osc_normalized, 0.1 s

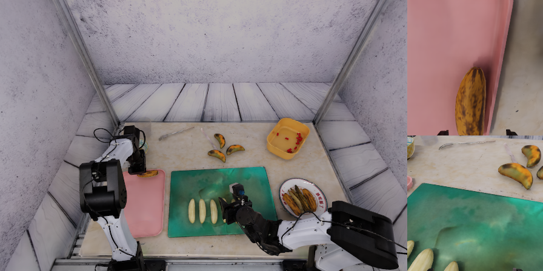R 232 -22 112, 83 42 -35, 41 -90 -11, 52. L 389 352 74, 18 3 -98, 97 17 19, 38. Camera -133 63 888, 66 1 -75, 0 -100 -1

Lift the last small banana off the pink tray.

[0.000, 0.000, 0.000, 0.000, 0.000, 0.000, -0.19, 0.007, 0.003, -0.029, 0.000, 0.000, 0.000, 0.09]
